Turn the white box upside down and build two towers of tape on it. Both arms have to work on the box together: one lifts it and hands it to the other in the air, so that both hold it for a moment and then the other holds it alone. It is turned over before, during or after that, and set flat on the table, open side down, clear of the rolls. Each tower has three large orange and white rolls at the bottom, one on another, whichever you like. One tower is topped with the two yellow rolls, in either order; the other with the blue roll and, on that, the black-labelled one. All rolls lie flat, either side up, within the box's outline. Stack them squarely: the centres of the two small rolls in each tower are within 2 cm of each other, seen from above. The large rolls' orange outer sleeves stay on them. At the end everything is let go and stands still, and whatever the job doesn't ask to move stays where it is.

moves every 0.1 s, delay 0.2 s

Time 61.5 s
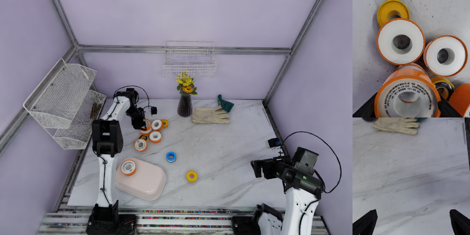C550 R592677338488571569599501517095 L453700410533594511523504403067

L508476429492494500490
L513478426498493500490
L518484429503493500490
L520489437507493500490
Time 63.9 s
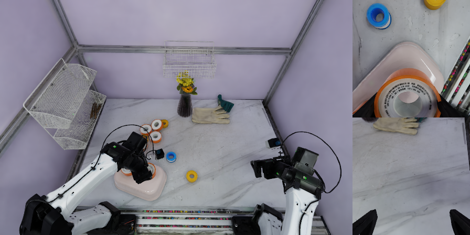C550 R592677338488571569599501517095 L468691332530594515543500410067

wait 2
L499508499
L498514499
L498517499
L500510501
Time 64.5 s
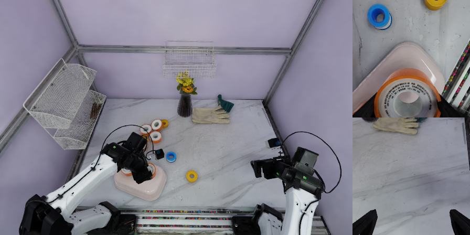C550 R592677338488571569599501517095 L468693331530594515543500410067

L501507504
L501506504
L501508503
L500508502
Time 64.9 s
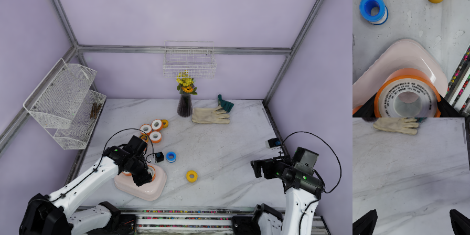C550 R592677338488571569599501517095 L467697331530594515543500410067

L501508503
L500509503
L500507503
L501504502
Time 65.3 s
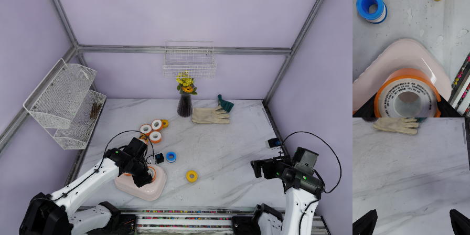C550 R592677338488571569599501517095 L467699331530594515543500410067

L501502502
L501501501
hold
hold
